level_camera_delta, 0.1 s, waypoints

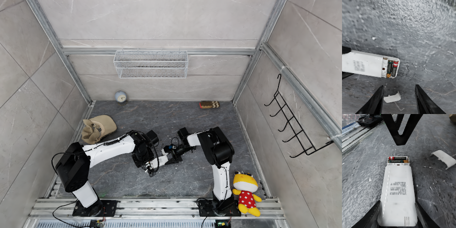R -27 878 379, -81 50 -30, -35 -1 94, 53. L -137 819 336, 1 100 0, -85 1 -53, 51. Camera 893, 1 77 64, 100 -1 0

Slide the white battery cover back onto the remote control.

R503492495497499500488 L477481511500461498521
